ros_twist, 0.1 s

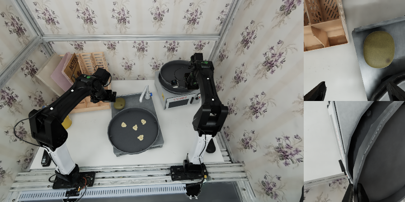R 430 -341 236, 38 -1 -92, 92 6 38, 5. L 390 152 184, 33 -2 -94, -6 -100 0, 87. Camera -151 -71 844, 62 -6 -78, -7 -100 2

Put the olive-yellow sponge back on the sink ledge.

right_twist: {linear: {x: 0.000, y: 0.002, z: -0.036}, angular: {x: -0.04, y: 0.06, z: 0.01}}
right_gripper: {position: 0.000}
left_twist: {linear: {x: 0.000, y: 0.000, z: 0.000}, angular: {x: 0.00, y: 0.00, z: 0.00}}
left_gripper: {position: 0.088}
